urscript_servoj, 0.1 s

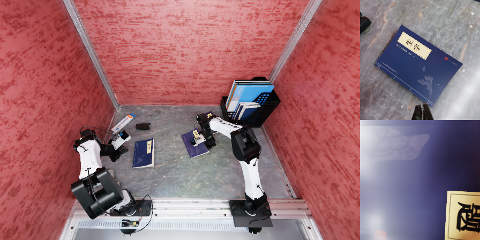R joints 26 130 97 -58 5 -83, 384 -129 14, 4 -8 -100, 94 34 1, 79. L joints 36 78 60 -68 40 83, 250 346 166, 40 -50 -77, -77 -64 1, 0. Camera -119 62 883, 63 -1 -78, 0 -100 1
servoj([0.4569, 2.2606, 1.6924, -1.0122, 0.0786, -1.4496]) # right
rq_move(31) # right
servoj([0.6207, 1.3660, 1.0477, -1.1923, 0.7033, 1.4569]) # left
rq_move(255) # left

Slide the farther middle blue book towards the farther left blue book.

servoj([0.5501, 2.2752, 1.6964, -1.0550, 0.0430, -1.1843]) # right
rq_move(29) # right
